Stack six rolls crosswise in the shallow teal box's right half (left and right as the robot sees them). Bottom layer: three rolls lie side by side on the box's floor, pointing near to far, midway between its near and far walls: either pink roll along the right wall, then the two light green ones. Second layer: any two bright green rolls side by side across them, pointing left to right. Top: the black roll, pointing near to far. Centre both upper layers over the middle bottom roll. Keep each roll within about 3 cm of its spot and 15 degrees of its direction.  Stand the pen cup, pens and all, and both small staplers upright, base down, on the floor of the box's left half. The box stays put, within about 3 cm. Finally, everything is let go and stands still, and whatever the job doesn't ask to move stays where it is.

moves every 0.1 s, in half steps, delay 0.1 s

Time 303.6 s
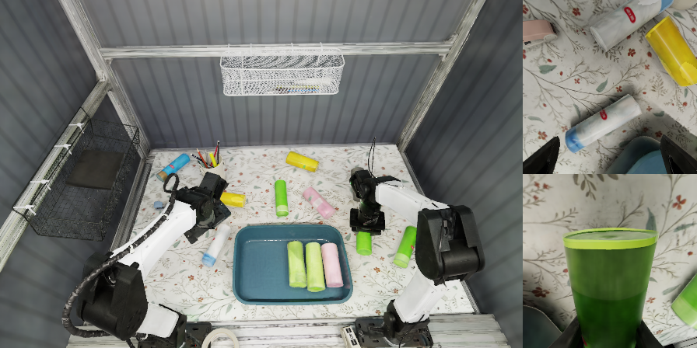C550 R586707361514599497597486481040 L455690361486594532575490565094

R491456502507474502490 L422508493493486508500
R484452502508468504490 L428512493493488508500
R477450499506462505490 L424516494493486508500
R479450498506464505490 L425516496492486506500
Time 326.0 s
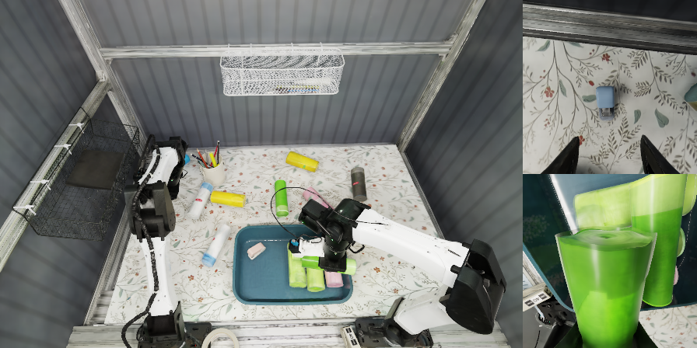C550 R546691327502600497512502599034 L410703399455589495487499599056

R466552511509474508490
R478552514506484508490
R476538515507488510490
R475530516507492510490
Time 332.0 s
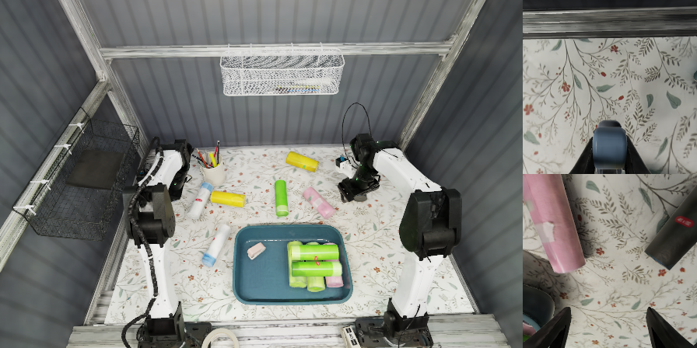C550 R580694392497599511591498541074 L418699391454589498503503600023

R539500560502542503500 L560442483510540500490
R532498553502538503500 L552454479509534498490
R535502551502538503500 L560454481512538499490
R534504547500538503500 L565456480512540499490
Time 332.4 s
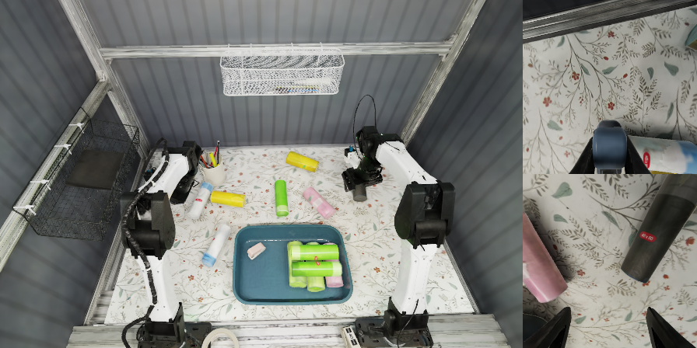C550 R585695401498599513597499525074 L426694387454589507521503598023

R528500541501532502500 L556464481510534497490
R528502539501532502500 L564464483510538497490
R528504531498530501500 L569468479512540496490
R523500528500526500500 L557476480509532496490
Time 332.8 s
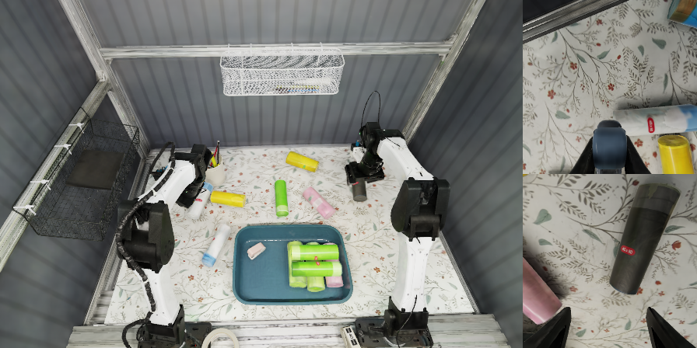C550 R589696408499599514599500512074 L435691382456589515539504592023

R523504525500524500500 L569474479511536494490
R524504522500524500500 L572474479511538494490
R521502522500520500500 L562480479509534496490
R520504520500520500500 L569478479511536494490
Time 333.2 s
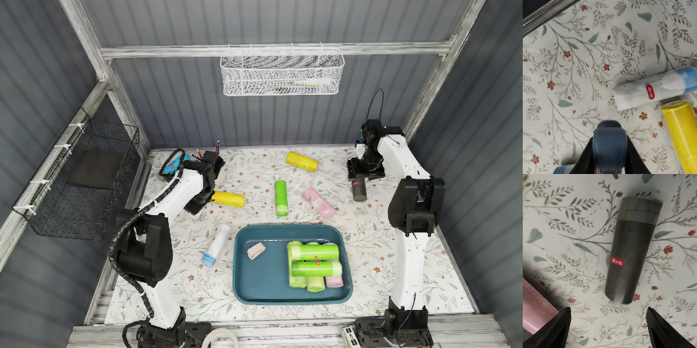C550 R592697413499599515600500503074 L445690377460589522556504583023

R520506517500518500500 L572480477510538493490
R517504513500516500500 L562482479510532493490
R517504513500514500500 L571482478510536493490
R516506511500514497500 L574484475510538493490
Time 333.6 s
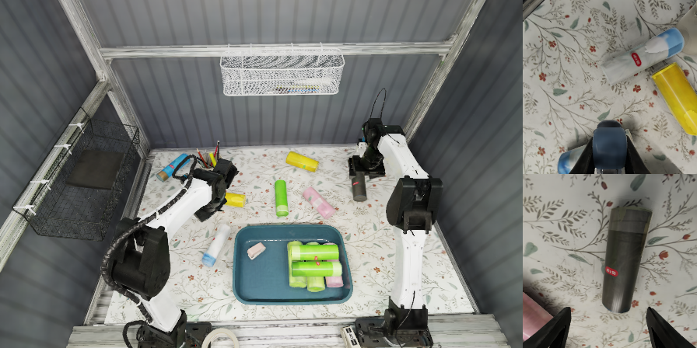C550 R593699415500599515600501498074 L455689372464589529569504572023

R514506512500512497500 L563486478510534493490
R513508511500512497500 L569484476508536491490
R512506513502512499500 L573486474508538491490
R513504511502512499500 L561486478508532491490
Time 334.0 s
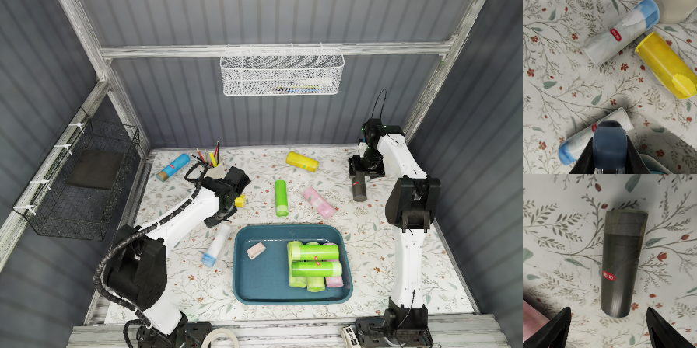C550 R594700416501599515600500495074 L464689367470589535581505558023

R514504512502512499500 L571488472508536491490
R514504512502512499500 L574490473507538490490
R514504512502510499500 L565490477507532490490
R513506511502510499500 L573492474507536490490
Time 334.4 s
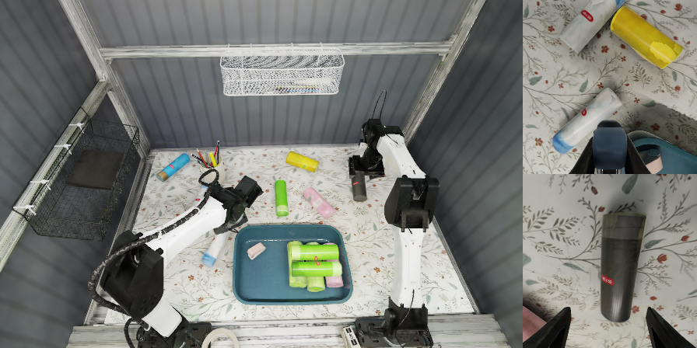C550 R594701417501599515600500492074 L475690361477589539591505541023

R514506512502512499500 L576492471507538490490
R513504511502510499500 L567492476507534490490
R514506512502512499500 L573494474507536490490
R516506511502512499500 L574498473506538488490
